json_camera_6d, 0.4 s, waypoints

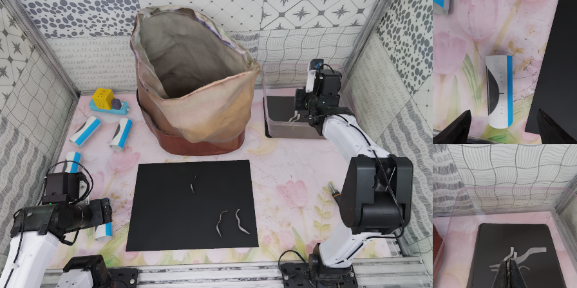R 291 -169 863, 6 -44 89, 100 1 -6, 2. L -347 202 762, -4 22 98, 97 -23 9, 75. Camera 850, -3 -54 -84
{"right": {"position": [0.291, -0.169, 0.863], "rotation": [-0.020, -0.896, -0.443, 0.998, 0.008, -0.060], "gripper": 0.002}, "left": {"position": [-0.347, 0.202, 0.762], "rotation": [-0.245, -0.948, 0.202, 0.969, -0.230, 0.093], "gripper": 0.075}}

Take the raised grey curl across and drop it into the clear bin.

{"right": {"position": [0.299, -0.181, 0.863], "rotation": [0.008, -0.884, -0.468, 0.997, 0.043, -0.065], "gripper": 0.000}, "left": {"position": [-0.352, 0.209, 0.767], "rotation": [-0.225, -0.949, 0.222, 0.973, -0.205, 0.108], "gripper": 0.075}}
